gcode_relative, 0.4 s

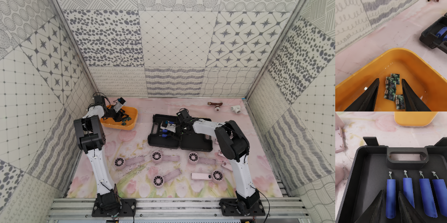R 391 49 27, 9 69 -72, 99 -13 0, 29. L 537 340 60, 48 -59 -65, -77 -64 2, 49. Camera -120 62 886, 64 -1 -77, -1 -100 1

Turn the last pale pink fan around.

T1 G91 G1 X0.0 Y0.0 Z0.0 A0.0 B0.0 C0.0 S29.7
T2 G91 G1 X-0.7 Y-0.3 Z-0.2 A0.0 B0.0 C0.0 S50.5
